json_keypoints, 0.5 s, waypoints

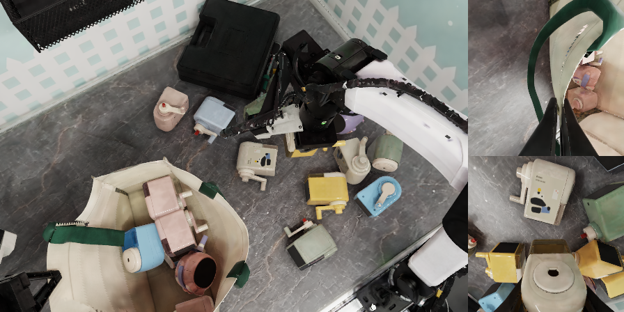R 338 -270 133, 4 5 -100, 90 -43 2, 46. L 334 230 194, 19 -61 -77, -31 -78 54, 3. Camera 160 1 820, 29 -18 -94, -53 -85 0
{"right": {"points": [333.2, -276.0, 252.7, 308.3, -255.4, 132.5, 368.1, -284.2, 133.5]}, "left": {"points": [310.5, 302.4, 286.3, 330.0, 220.6, 200.0, 337.2, 238.9, 187.4]}}

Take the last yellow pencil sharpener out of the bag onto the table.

{"right": {"points": [332.8, -279.1, 204.3, 310.0, -259.3, 84.2, 363.7, -288.2, 84.7]}, "left": {"points": [310.4, 302.4, 286.5, 330.3, 222.0, 199.2, 336.5, 237.7, 188.4]}}
